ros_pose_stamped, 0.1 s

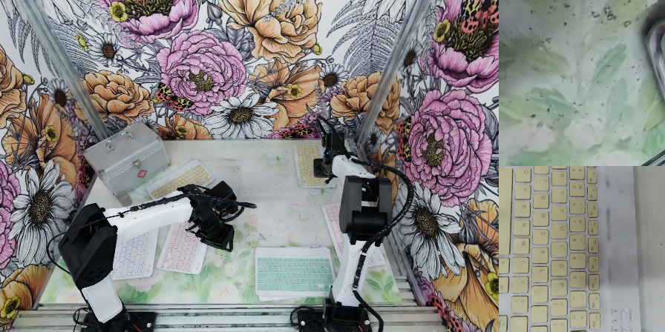R 507 -358 79, 54 -7 -84, -5 -100 6, 39. L 201 12 82, -14 -28 -95, -44 -84 31, 41. Camera -147 -66 877, 65 0 -76, -1 -100 0
right_pose: {position: {x: 0.5068, y: -0.3575, z: 0.0787}, orientation: {x: 0.959, y: -0.013, z: 0.280, w: 0.035}}
right_gripper: {position: 0.0394}
left_pose: {position: {x: 0.2014, y: 0.0115, z: 0.0825}, orientation: {x: 0.959, y: -0.235, z: -0.037, w: 0.154}}
left_gripper: {position: 0.0412}

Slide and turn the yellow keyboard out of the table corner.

right_pose: {position: {x: 0.5549, y: -0.3583, z: 0.0761}, orientation: {x: 0.941, y: -0.021, z: 0.330, w: 0.063}}
right_gripper: {position: 0.0397}
left_pose: {position: {x: 0.1983, y: 0.0233, z: 0.0875}, orientation: {x: 0.948, y: -0.269, z: -0.052, w: 0.164}}
left_gripper: {position: 0.0404}
